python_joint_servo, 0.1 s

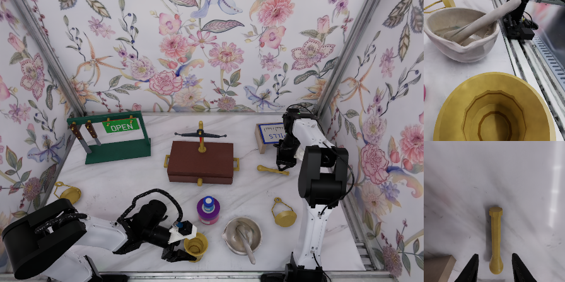R joints -4 121 99 -67 -2 98, 410 -327 60, 1 4 -100, -98 21 -1, 37. L joints -49 89 17 32 45 20, 104 2 37, -18 -87 -46, -98 12 16, 58. Camera -144 -53 865, 64 0 -77, -1 -100 0
right.servo_j([-0.070, 2.118, 1.730, -1.171, -0.033, 1.709])
right.gripper.move(0.037)
left.servo_j([-0.863, 1.556, 0.304, 0.550, 0.786, 0.355])
left.gripper.move(0.058)

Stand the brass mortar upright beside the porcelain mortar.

right.gripper.move(0.036)
left.servo_j([-0.870, 1.625, 0.333, 0.739, 0.850, 0.424])
left.gripper.move(0.017)
